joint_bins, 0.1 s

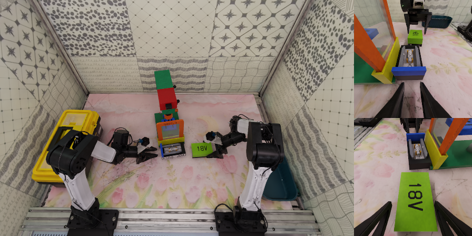R joints -4 117 69 -52 -51 -105, 321 -192 43, -7 78 -62, 100 10 1, 85. L joints -16 109 34 30 55 39, 295 75 40, 17 -91 -38, -98 -19 0, 31. Camera -120 -50 883, 60 2 -80, 2 -100 0

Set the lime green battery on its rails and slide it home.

128 128 128 128 128 128 232 126 129 129 131 127 126 83
